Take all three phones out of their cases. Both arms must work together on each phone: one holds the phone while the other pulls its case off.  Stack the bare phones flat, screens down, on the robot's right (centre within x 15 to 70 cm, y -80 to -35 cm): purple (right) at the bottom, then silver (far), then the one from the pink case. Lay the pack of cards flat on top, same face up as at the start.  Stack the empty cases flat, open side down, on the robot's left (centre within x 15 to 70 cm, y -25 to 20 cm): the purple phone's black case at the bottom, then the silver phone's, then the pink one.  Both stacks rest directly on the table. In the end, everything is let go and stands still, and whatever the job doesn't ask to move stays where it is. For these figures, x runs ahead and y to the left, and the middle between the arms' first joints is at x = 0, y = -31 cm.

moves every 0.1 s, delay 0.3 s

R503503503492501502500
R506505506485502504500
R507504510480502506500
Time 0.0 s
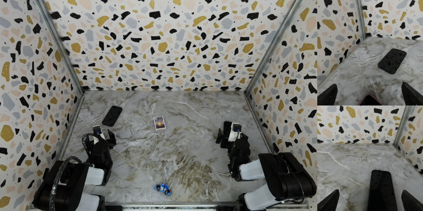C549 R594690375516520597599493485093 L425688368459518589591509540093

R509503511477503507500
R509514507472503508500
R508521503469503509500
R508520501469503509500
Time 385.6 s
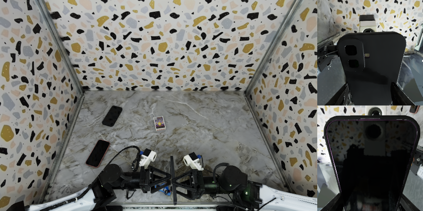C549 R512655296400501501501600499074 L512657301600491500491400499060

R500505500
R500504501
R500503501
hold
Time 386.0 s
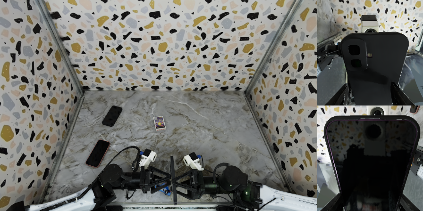C549 R512655296400501501501600499074 L512657301600492500492400500060

hold
L500500500500500500528
L500500500500500500528
L500500500500500500515
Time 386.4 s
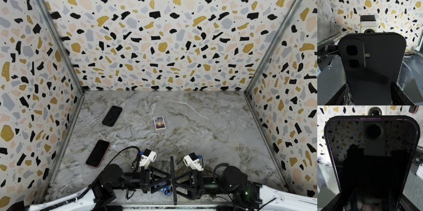C549 R512655296400501501501600499074 L512657301600492500492400500060

hold
hold
hold
hold
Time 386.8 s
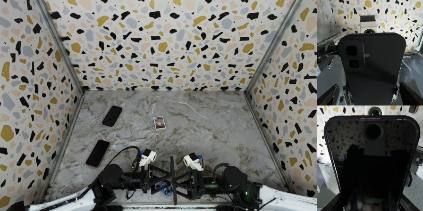C549 R512655296400501501501600499074 L512657301600492500492400500087

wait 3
L500499500
L500497500
L500497500
L500496500
L500495500
L500495500
L500495500
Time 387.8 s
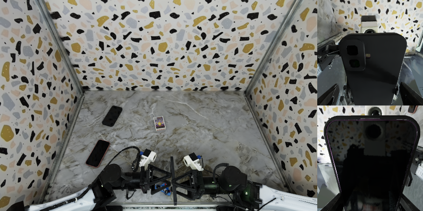C549 R512656296400502501502600499074 L512658301600493500493400500087

L500495499
L500495499
L500495500
L500496501
L501496500
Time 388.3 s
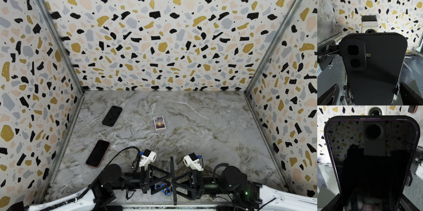C549 R512656296400502501502600499074 L511658301600493500493400500087

L501496500
L501497500
hold
hold
hold
